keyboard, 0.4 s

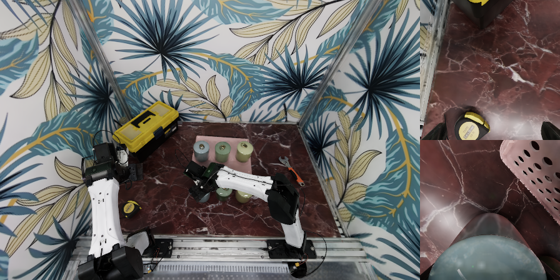R -24 807 328, -16 97 18, 74 0 67, 79. L -324 673 341, -8 89 45, 98 0 18, 89. Camera 880, 1 79 62, 100 -2 0

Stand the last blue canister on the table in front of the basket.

R> x41
